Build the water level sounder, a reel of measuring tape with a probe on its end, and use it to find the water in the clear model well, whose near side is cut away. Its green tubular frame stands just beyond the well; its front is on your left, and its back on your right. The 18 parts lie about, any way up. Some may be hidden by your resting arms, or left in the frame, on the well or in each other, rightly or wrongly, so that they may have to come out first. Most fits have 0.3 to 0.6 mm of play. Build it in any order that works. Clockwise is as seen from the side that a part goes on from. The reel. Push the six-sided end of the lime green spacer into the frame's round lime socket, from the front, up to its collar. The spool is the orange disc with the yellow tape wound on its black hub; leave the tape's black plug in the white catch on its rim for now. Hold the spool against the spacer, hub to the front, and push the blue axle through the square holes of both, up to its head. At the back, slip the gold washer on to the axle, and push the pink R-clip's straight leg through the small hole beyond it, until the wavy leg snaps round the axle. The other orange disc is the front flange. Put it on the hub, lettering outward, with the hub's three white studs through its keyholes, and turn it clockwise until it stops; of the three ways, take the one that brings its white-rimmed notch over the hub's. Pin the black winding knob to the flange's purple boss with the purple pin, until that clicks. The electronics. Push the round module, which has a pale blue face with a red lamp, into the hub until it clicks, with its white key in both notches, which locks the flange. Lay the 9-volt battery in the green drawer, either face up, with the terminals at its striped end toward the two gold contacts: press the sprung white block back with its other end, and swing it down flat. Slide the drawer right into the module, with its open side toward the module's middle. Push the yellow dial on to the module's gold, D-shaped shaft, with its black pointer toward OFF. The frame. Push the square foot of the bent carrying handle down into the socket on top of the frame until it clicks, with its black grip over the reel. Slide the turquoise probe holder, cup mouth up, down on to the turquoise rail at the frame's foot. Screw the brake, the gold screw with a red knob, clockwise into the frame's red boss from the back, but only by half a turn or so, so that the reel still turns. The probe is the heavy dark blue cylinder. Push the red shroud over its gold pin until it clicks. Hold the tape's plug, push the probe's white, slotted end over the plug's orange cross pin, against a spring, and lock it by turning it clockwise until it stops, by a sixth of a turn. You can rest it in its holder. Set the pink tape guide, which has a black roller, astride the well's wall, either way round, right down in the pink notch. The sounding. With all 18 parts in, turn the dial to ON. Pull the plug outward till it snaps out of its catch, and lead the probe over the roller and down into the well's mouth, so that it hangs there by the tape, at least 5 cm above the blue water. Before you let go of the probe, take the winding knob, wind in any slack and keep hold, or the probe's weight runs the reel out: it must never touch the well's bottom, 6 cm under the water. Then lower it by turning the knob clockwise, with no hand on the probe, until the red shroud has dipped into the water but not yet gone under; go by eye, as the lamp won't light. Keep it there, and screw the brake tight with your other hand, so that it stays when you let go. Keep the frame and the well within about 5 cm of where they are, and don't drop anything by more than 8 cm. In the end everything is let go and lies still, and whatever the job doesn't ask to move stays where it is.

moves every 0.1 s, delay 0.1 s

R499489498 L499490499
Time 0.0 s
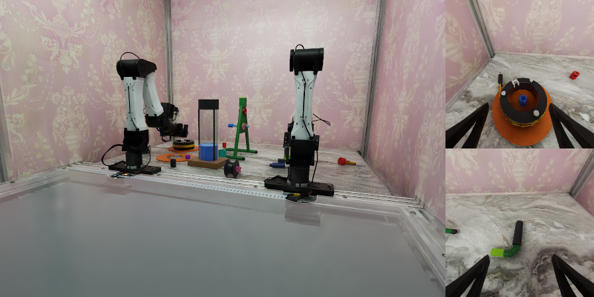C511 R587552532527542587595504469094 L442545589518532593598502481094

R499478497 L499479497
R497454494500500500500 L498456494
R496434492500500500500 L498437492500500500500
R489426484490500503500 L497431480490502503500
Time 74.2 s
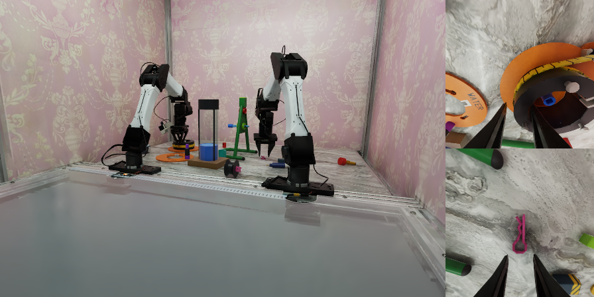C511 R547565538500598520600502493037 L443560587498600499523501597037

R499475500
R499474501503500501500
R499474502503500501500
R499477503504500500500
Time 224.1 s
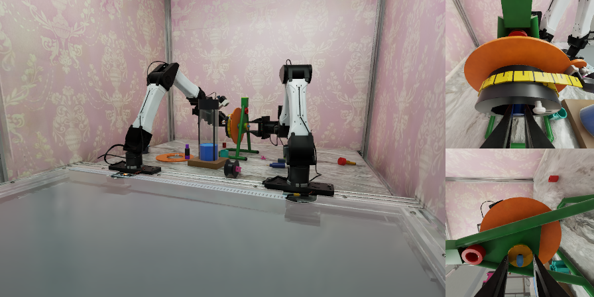C511 R528533553417502555501600499036 L510532561585535462459501409016

R494500501498505502490
R494500501499505504490
R494500501499503505490
R494500501500500506490
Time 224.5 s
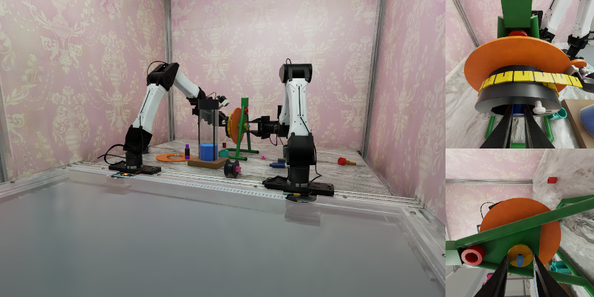C511 R528533553418502557501600498036 L510532561585535462459501409016

R494500501499498504490
R494500500498496502490
R494500500497498500490
R494500501496500499490
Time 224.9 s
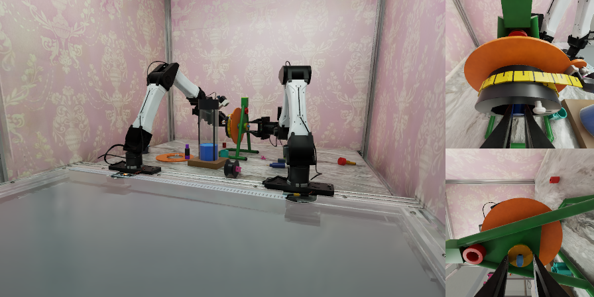C511 R528533553418499557499600500036 L510532562585535462459501409016

R494500501496500499490
R494500501496500499490
R494500501496500500490
R494500501496500500490
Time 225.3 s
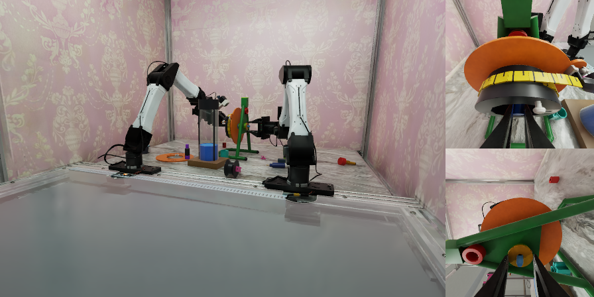C511 R528533553417500556500600500036 L510532562585535462459501409016

R494500501496500500490
R494500501496500500490
R494500501496500500490
R494500501496500500490
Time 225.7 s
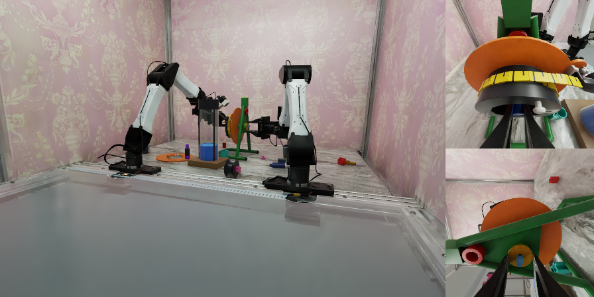C511 R528533553417500556500600500036 L510532562585535462459501409016

R494500501496500500490
R494500501496500501490
R494500500496500501490
R494500501496500501490
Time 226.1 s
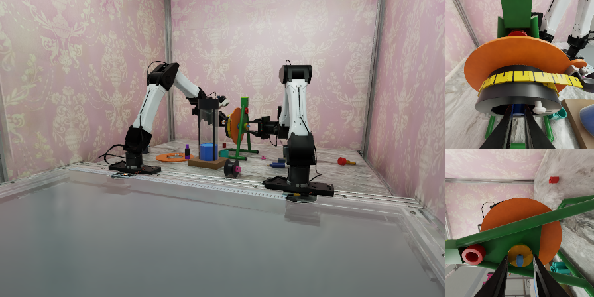C511 R528533553417500556500600500036 L510532562585535462459501409016

R494500501496500501490
R492500500499499500490 L502499497
R490499500502497498490 L504498495500502499490
R490499500502497498490 L504498495
R490499500502497498490 L504498495
R490499500502497498490 L504498495
R490499500500497500490 L504498495
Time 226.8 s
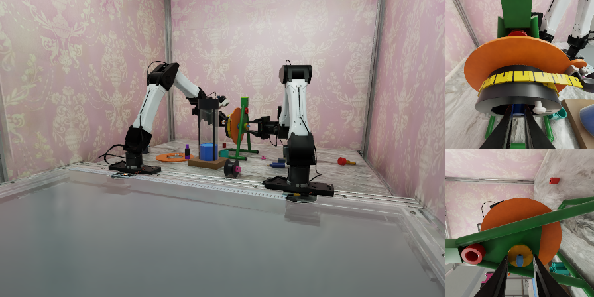C511 R528533553417500556502600501036 L510532562585535462459501409016

R490499500497497501490 L504498495
R490499500497496500490 L504498495
R490499500496496499490 L504498495
R490499500496498499490 L504498495
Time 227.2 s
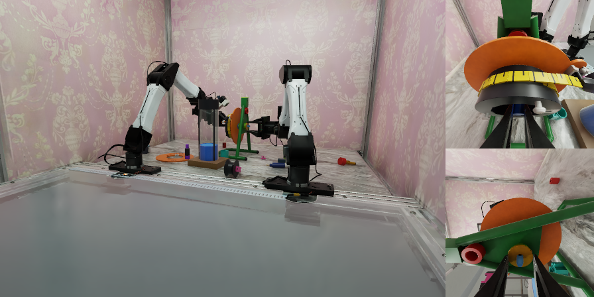C511 R528533553417501556502600502036 L510532562585535462459501409016

R490499500497500499490 L504498495
R490499501497501501490 L504498495
R490499501498502503490 L504498495
R490499500499501504490 L504498495
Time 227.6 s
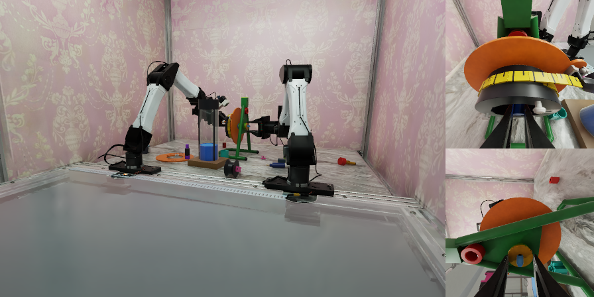C511 R528533553417502555503600501036 L510532562585535462459501409016

R490498500500500506490 L504498495
R490498500500498505490 L504498495
R490498499499495503490 L504498495
R490498499498494500490 L504498495
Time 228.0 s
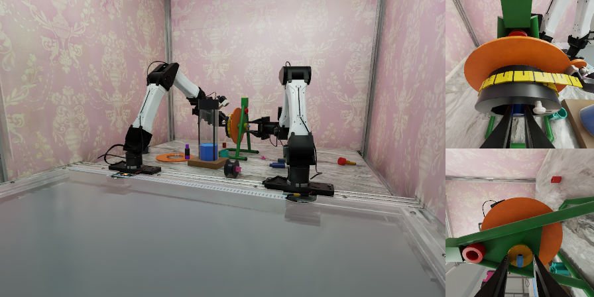C511 R528533553417498555500600502036 L510532562585535462459501409016

R490499499497494497490 L504498495
R490499499496496495490 L504498495
R490500499495499494490 L504498495
R489500500495503496490 L504498495
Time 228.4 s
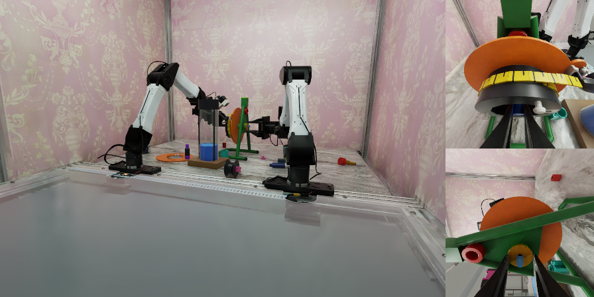C511 R528533553415501553502600502036 L510532562585535462459501409016

R489500500497506499490 L504498495
R490499501499506503490 L504498495
R490499500500506506490 L503498495
R490498500501502507490 L503498495
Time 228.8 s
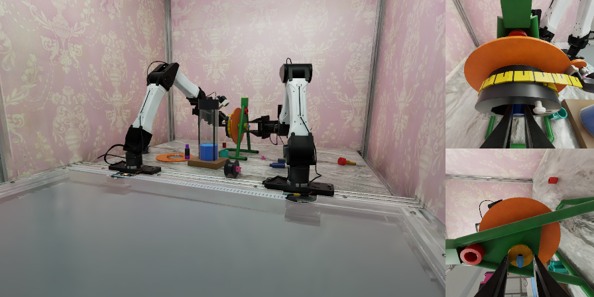C511 R528533553417502556503600500036 L510532562585535462459502409016

R491498499502498508490 L503498495
R491498499500494505490 L503498495
R491498498498492502490 L503498495
R490498499496495499490 L503498495
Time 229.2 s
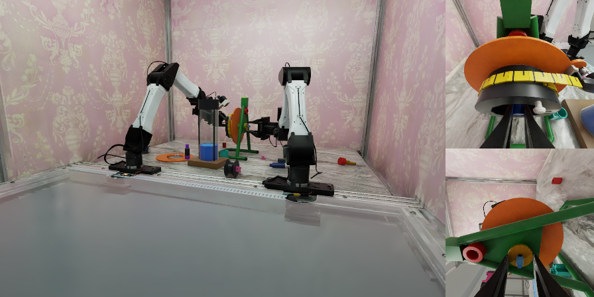C511 R528533553417497556499600503036 L510532562585535462459502409016

R490499499496499498490 L503498495
R490499499496500498490 L503498495
R490499499496500499490 L503498495
R490499499497500500490 L503498495
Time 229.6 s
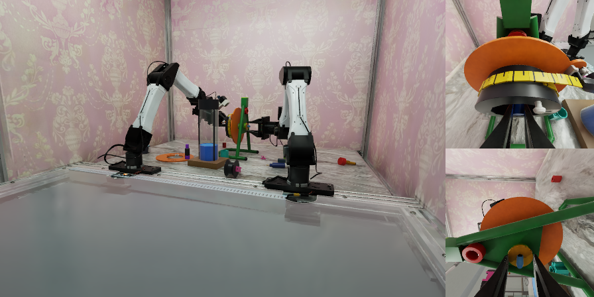C511 R528533553416499554501600502036 L510532562585535462458502409016

R490499499497500500490 L503498495
R490499499497500500490 L503498495
R490499499497500500490 L502498495
R490499499497500500490 L502498495
R490499499497500500490 L502498495
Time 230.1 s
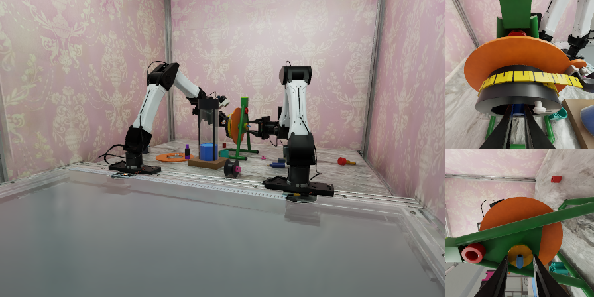C511 R528533553416500554502600503036 L510532561585535462458502409016

R490499499497500501490 L502498495
R490499499497500501490 L502498495
R490499499497500501490 L502498495
R490499499497500501490 L502498495
R490499499497500501490 L502498495
R490499500500499499490 L502498495
R490500500502498498490 L502498495
R490499500503498498490 L502498495
R490499500503498498490 L502498495
R490499500500498500490 L502498495
R490499500498498501490 L502498495
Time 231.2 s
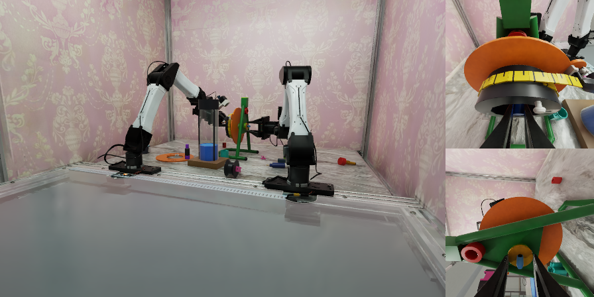C511 R528533553416500554503600505036 L510532561585535462458502409016

R490499500497498500490 L502498495
R490499500497497500490 L502498495
R490499500497498500490 L502498495
R490499500497499500490 L502498495
R490499501497500501490 L502498495
R490499501498501502490 L502498496
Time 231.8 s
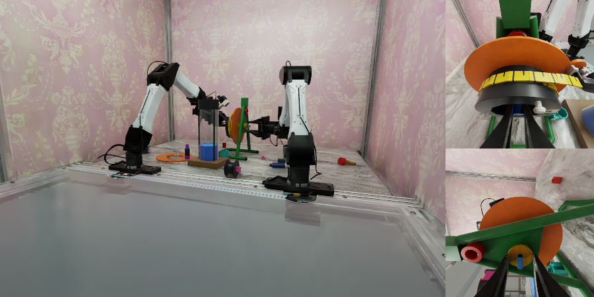C511 R528533553416500554503600505036 L510532561585535462458502409016

R490499500498500503490 L502498495
R490499500499499504490 L502498495
R490499500499498503490 L502498495
R490498500499497502490 L502498496
R490499500498496500490 L502498496
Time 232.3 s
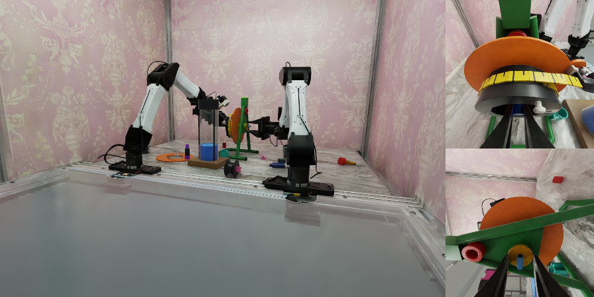C511 R528533553416499554502600505036 L510532561585535462458502409016

R490499500497495499490 L502498496
R490499500496497497490 L502498496
R490500500496499496490 L502498495
R490500500496502498490 L502498495
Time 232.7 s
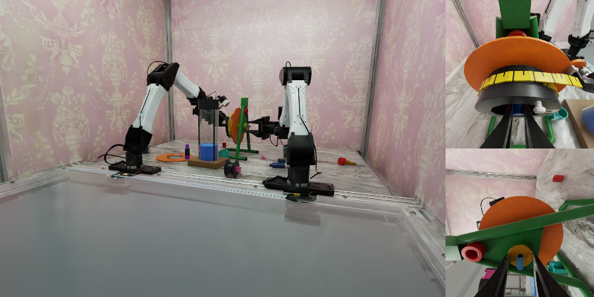C511 R528533554415501552503600504036 L510532561585535462458503409016

R490499500497504499490 L501498495
R490499500498504502490 L501498496
R490499500499504504490 L501498496
R491499500499502505490 L501498496
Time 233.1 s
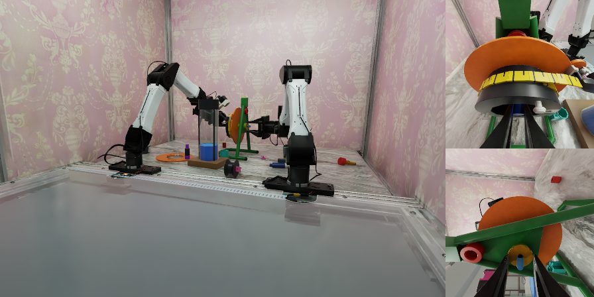C511 R528533554416501554504600504036 L510532561585535462458503409016

R491498500500499506490 L501498496
R491498499500497504490 L501498496
R491498499499495502490 L501498496
R491499500498497500490 L501498496
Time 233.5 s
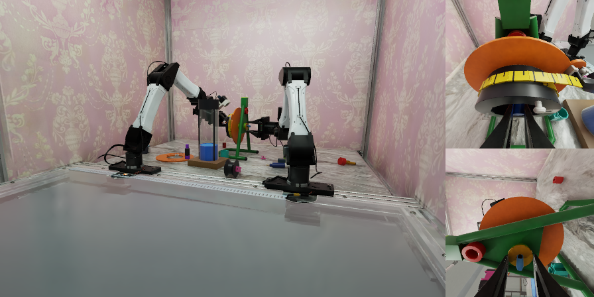C511 R528533554416498554501600505036 L510532561585535462458503409016

R490499500497498499490 L501498496
R490499500497499499490 L501498496
R491499500497499499490 L501498496
R491499500497499500490 L501498496
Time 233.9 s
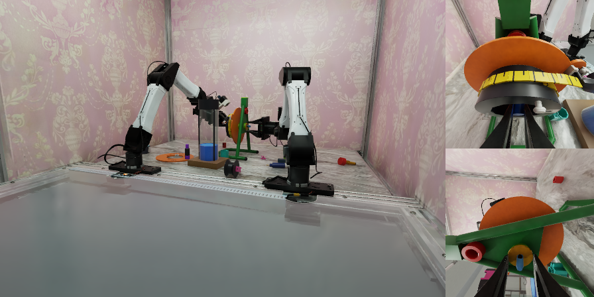C511 R528533554416499554502600505036 L510532561585535462458503409016

R491499500497499500490 L501498496
R491499500497499500490 L501498496
R491499500497499500490 L501498496
R491499500497499500490 L501498496
R491499500497499500490 L501498496
R490499500496499500490 L501498496
R491499500496499500490 L501498496
R491499500496499500490 L501498496
R491499500497499500490 L501498496
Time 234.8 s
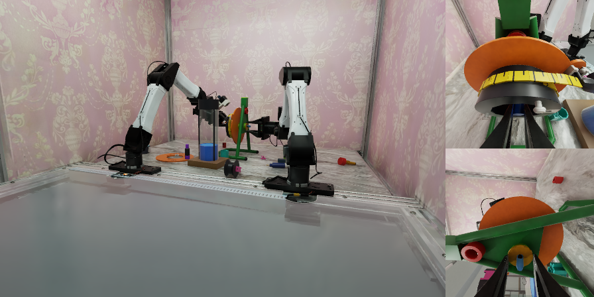C511 R528533554416499554502600506036 L510532561585535462458503409016

R491499500497499501490 L501498496
R495500500498499500490 L499500499499500500490
R500501500500500500490 L497501501499499501490
R500501500500500500515 L497501501
R499500500500500500515 L497501501
R499500500500500500514 L497501501
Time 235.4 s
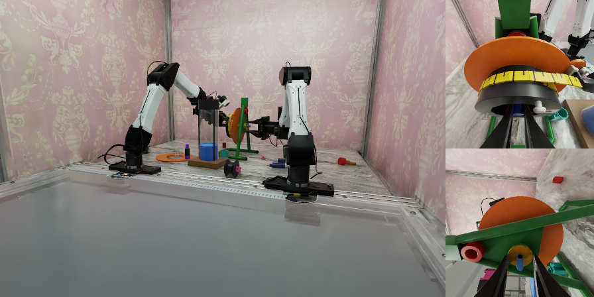C511 R526533553415499552502600506043 L510532561585535462458503409016

R507500504500503500500 L497501501
R513500507500506500500 L497501501
R513500508500506500500 L497501501
R511500507500506500500 L497501501
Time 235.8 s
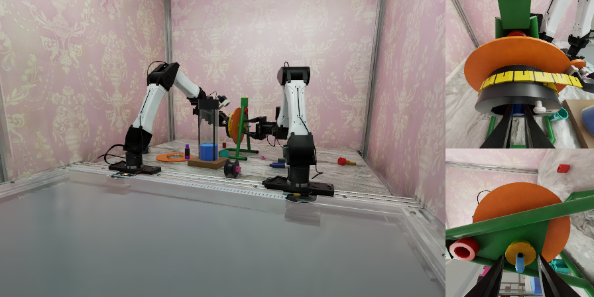C511 R524534551412499548503600506050 L510532561585535462458503409016

R509500506500505500500 L497501501
R518500499499504500500 L498501501
R526500492499503500500 L498500501
R531505483497501492500 L498500501
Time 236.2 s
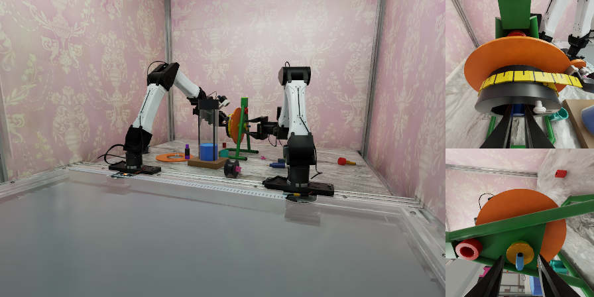C511 R527534552414500551503600506050 L510532561585535462458503409016

R530508474496498483500 L498500501
R519509473494495469492 L498501501
R510514474491493460492 L498500501
R505528476486493452495 L498500501
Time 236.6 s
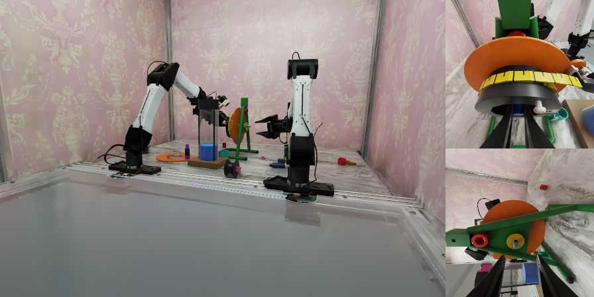C511 R538534550418513555519598504045 L510532561585535462458503409016

R506540473481494443500 L498501501
R508544466478494435500 L498501501
R510542460477493429500 L498500501
R515539457476492427500
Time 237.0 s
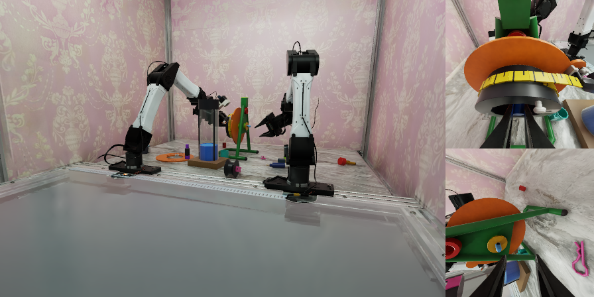C511 R540540550430550551556583496043 L510532561585535462458503409016

R521538456476493430500
R528539460478496437500
R531537467481499442500
R527536480487501459500
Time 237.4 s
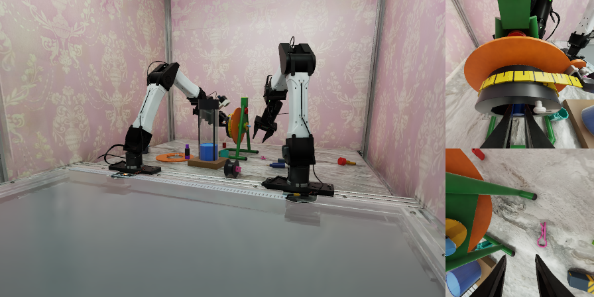C511 R541550542474590535595530493043 L510532561585535462458503409016

R523534490491502475500
R517521494495503487500
R513511496497503493500
R507505495499502497500
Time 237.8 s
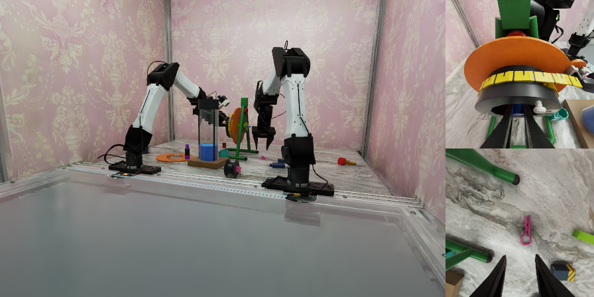C511 R545558539498596526600504493043 L510532561585535462458503409016

R504504495
R503504495
R502505494
R502504494
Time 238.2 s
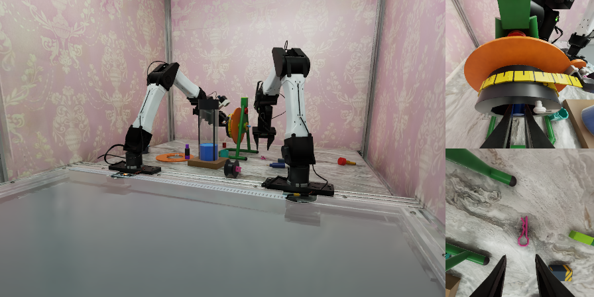C511 R545558539500596527600502493043 L510532561585535462458503409016

R501503495
R501501497
hold
hold
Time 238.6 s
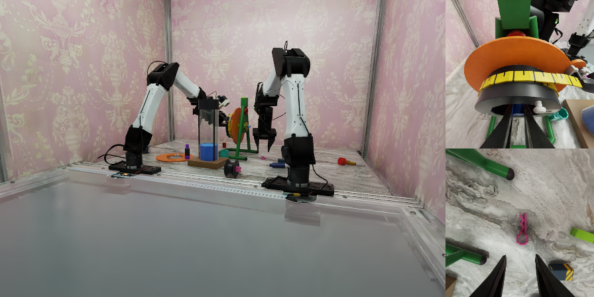C511 R546560538500597525600501493043 L510532561585535462458503409016

R500498500
R499498500
R500498500
R500498500
R499498500
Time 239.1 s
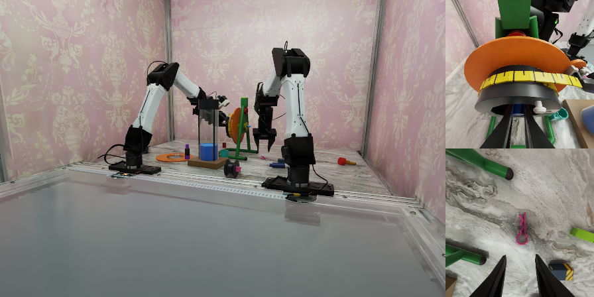C511 R546560538500597525600502492043 L510532561585535462458503409016

R499498500
R500498500
R501505502
R502511504
R501511504
R501515505
R501518505
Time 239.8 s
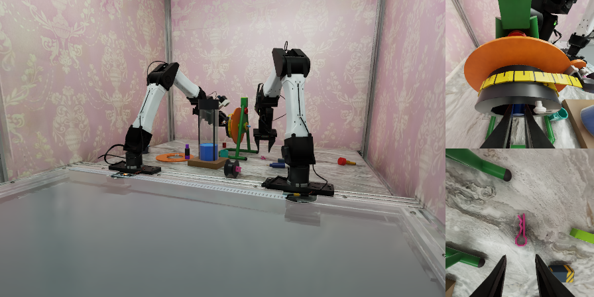C511 R546560538500596526600502491043 L510532561585536462458502409016

R502521505
R502520503
R501518503
R500517503
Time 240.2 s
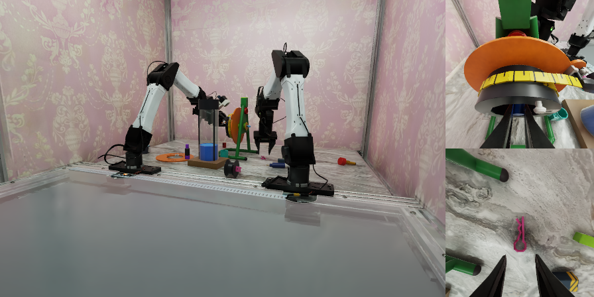C511 R547563539501596527600502491043 L510532561585536462458502409016

R500518504
R501520503
R501518502498499500500
R500514501
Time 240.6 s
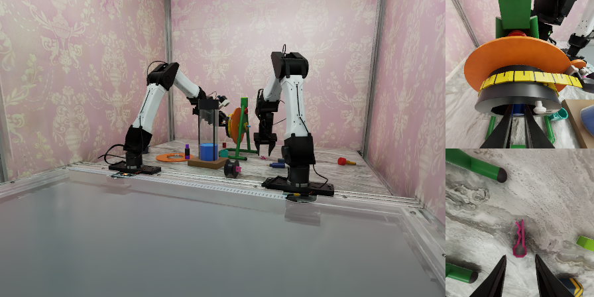C511 R547566540501596527600502490043 L510532561585536462458502409016

R499512501
R499511500
R499511500
R499511499
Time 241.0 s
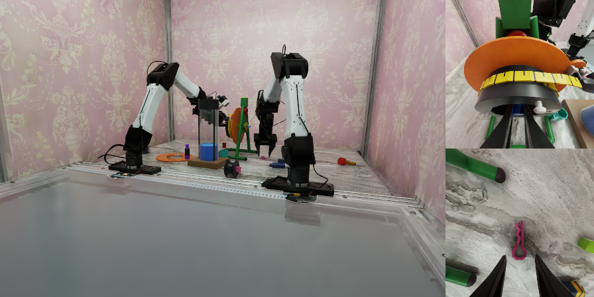C511 R548566541501596527599502490043 L510532561585536462458502409016

R499510499
R499505499
hold
hold
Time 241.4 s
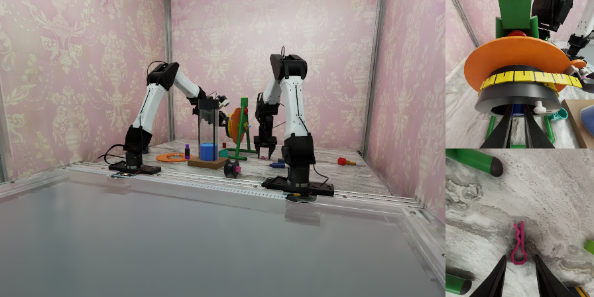C511 R548569541501597526600502491043 L510532561585536462458502409016

R500500500500500500460
R500500500500500500460
R500500500500500500478
R500500500500500500478
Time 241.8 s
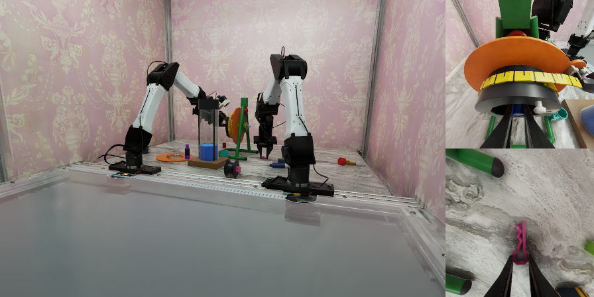C511 R547569541501597526600502491023 L510532561585536462458502409016

R500500500500500500478
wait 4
R500490500
R500481499
R502462498501501501490
R503444498502501502490
R507425493508504508490
R508415489513506513490
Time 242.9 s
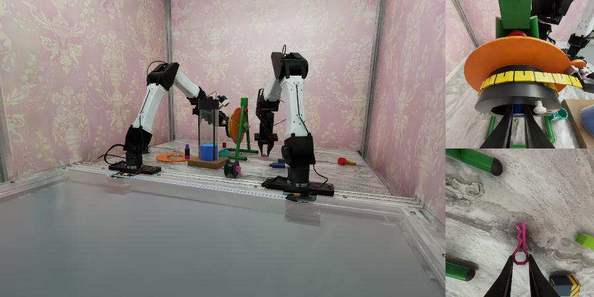C511 R548563539500597524599502490023 L510532561585536462458502409016

R501421474517509523490
R491433463518511532490
R475457455517510541490
R462467462518509547490
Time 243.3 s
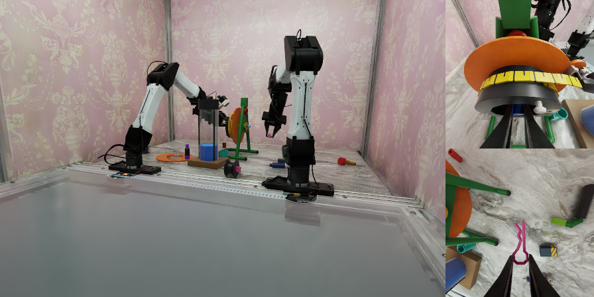C511 R551541531485590541595524482023 L510532561585536462458502409016

R451478471519506552490
R445481477519504555490
R442482480518500557490
R441479482518496558490
